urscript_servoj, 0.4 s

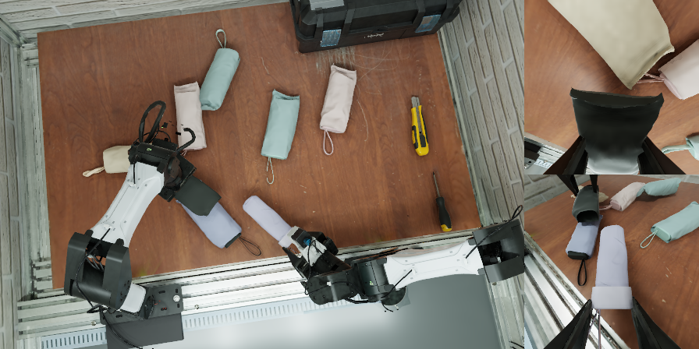R joints 96 51 12 -12 40 43, 88 -85 76, 59 54 -60, 63 -77 -8, 52. L joints -24 100 68 -58 0 -68, 279 179 72, 0 0 -100, 69 -73 0, 51. Camera 67 4 1193, 17 -3 -98, -15 -99 1
servoj([1.6716, 0.8861, 0.2177, -0.2159, 0.7043, 0.7457]) # right
rq_move(115) # right
servoj([-0.4209, 1.7520, 1.1935, -1.0133, -0.0043, -1.1837]) # left
rq_move(116) # left

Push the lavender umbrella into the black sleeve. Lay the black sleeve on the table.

servoj([1.6661, 0.8818, 0.2111, -0.2154, 0.7002, 0.7419]) # right
rq_move(146) # right
servoj([-0.5202, 1.8914, 1.3923, -1.0724, -0.0038, -1.2196]) # left
rq_move(144) # left
